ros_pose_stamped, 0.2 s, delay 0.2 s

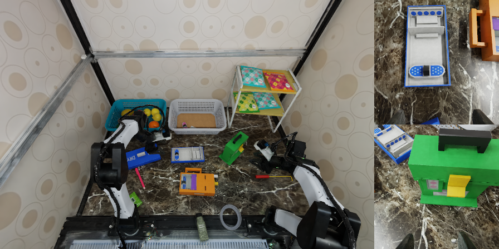R 271 -268 142, 53 58 -62, 75 -66 3, 46. L 341 186 129, -1 -64 -77, -100 -1 2, 65. Camera -122 65 875, 64 0 -77, 0 -100 0
right_pose: {position: {x: 0.2711, y: -0.2679, z: 0.1417}, orientation: {x: -0.817, y: -0.376, z: -0.404, w: 0.169}}
right_gripper: {position: 0.0458}
left_pose: {position: {x: 0.3405, y: 0.1856, z: 0.1292}, orientation: {x: 0.670, y: -0.661, z: 0.234, w: 0.244}}
left_gripper: {position: 0.0652}

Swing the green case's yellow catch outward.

right_pose: {position: {x: 0.2899, y: -0.2783, z: 0.1455}, orientation: {x: -0.824, y: -0.337, z: -0.424, w: 0.168}}
right_gripper: {position: 0.0464}
left_pose: {position: {x: 0.3406, y: 0.1856, z: 0.1293}, orientation: {x: 0.669, y: -0.661, z: 0.235, w: 0.245}}
left_gripper: {position: 0.0663}
